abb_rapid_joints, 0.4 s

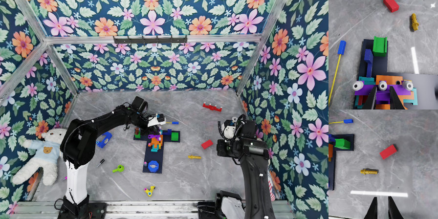R joints -13 54 54 -64 -17 -6, 218 -306 179, 45 18 -88, 0 -98 -20, 16. L joints -30 120 90 -37 38 52, 359 -22 88, -4 -68 -73, -100 2 4, 19. Camera -119 -67 883, 62 1 -78, 0 -100 -1
T_ROB_R: MoveAbsJ [-13.0,54.0,53.6,-64.1,-16.9,-6.2], vmax, fine, tool0;
T_ROB_R: g_MoveTo 15.7;
T_ROB_L: MoveAbsJ [-30.0,119.5,89.7,-36.5,37.7,52.1], vmax, fine, tool0;
T_ROB_L: g_MoveTo 19.2;

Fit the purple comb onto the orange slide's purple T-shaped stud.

T_ROB_R: g_MoveTo 15.1;
T_ROB_L: MoveAbsJ [-30.3,120.6,88.3,-33.7,41.2,54.0], vmax, fine, tool0;
T_ROB_L: g_MoveTo 6.8;
